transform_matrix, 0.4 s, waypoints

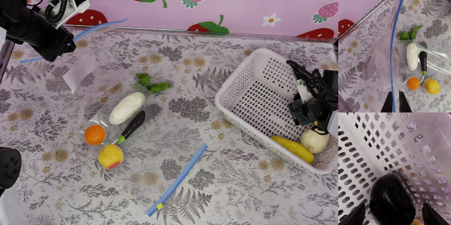R 456 -393 57, 59 -15 -79, 29 -88 38, 72. L 420 229 311, 40 -29 -87, -66 -75 -5, 8. Camera -17 4 839, 48 0 -88, 5 -100 2
right matrix: 0.754 0.286 0.592 0.456 0.453 -0.879 -0.152 -0.393 0.477 0.383 -0.791 0.057; gripper: 0.072
left matrix: 0.637 -0.659 0.400 0.420 -0.593 -0.750 -0.292 0.229 0.492 -0.051 -0.869 0.311; gripper: 0.008

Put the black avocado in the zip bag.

right matrix: 0.761 0.303 0.574 0.453 0.459 -0.876 -0.147 -0.392 0.458 0.375 -0.806 0.042; gripper: 0.073
left matrix: 0.636 -0.660 0.399 0.420 -0.588 -0.750 -0.302 0.229 0.499 -0.043 -0.866 0.311; gripper: 0.000
